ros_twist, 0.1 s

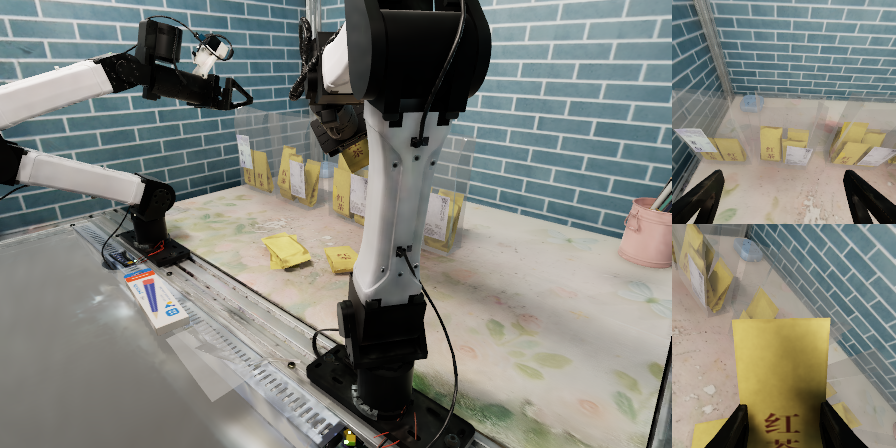R 297 8 229, 77 41 -48, 63 -62 47, 50. L 234 301 292, 96 0 -27, 1 -100 4, 92. Camera -292 -502 377, 67 63 -39, 68 -73 0

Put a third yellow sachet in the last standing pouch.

right_twist: {linear: {x: 0.034, y: -0.037, z: 0.108}, angular: {x: 0.51, y: -0.47, z: -0.21}}
right_gripper: {position: 0.039}
left_twist: {linear: {x: 0.000, y: 0.000, z: 0.000}, angular: {x: 0.00, y: 0.00, z: 0.00}}
left_gripper: {position: 0.092}
